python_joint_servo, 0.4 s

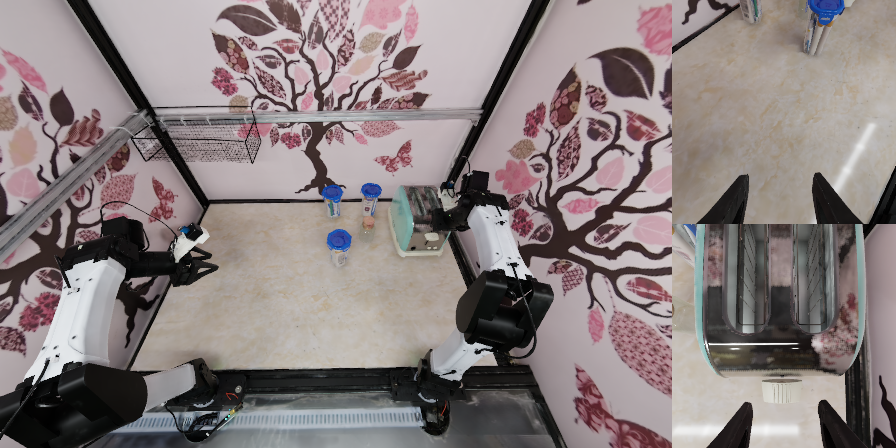R joints -16 99 94 -56 -8 -15, 417 -402 218, 50 0 -87, 1 -100 0, 47. L joints 22 74 74 -75 44 67, 269 288 252, 44 -57 -70, -78 -62 1, 47. Camera -58 -58 796, 64 0 -77, -2 -100 -1
right.servo_j([-0.284, 1.732, 1.641, -0.979, -0.146, -0.261])
right.gripper.move(0.047)
left.servo_j([0.392, 1.298, 1.290, -1.301, 0.764, 1.172])
left.gripper.move(0.047)

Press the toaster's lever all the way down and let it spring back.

right.servo_j([-0.280, 1.734, 1.640, -0.990, -0.145, -0.257])
